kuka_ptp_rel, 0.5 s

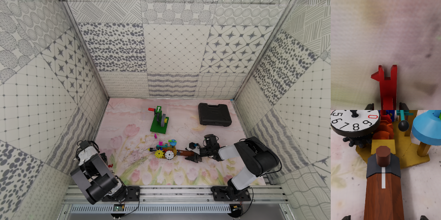R joints 21 96 23 21 -50 -44, 223 -84 22, 10 85 -51, 99 -12 -1, 60. L joints 44 77 36 -47 1 -67, 139 435 22, 2 0 -100, 93 36 2, 27. Camera -116 76 888, 64 -1 -77, 0 -100 2

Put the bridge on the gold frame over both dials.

R: PTP_REL {A1 0.00, A2 0.11, A3 0.18, A4 -0.32, A5 0.16, A6 -0.02}
R: GRIP(0.0)
L: PTP_REL {A1 0.00, A2 -0.38, A3 -0.28, A4 0.13, A5 0.03, A6 -0.01}
L: GRIP(0.0)
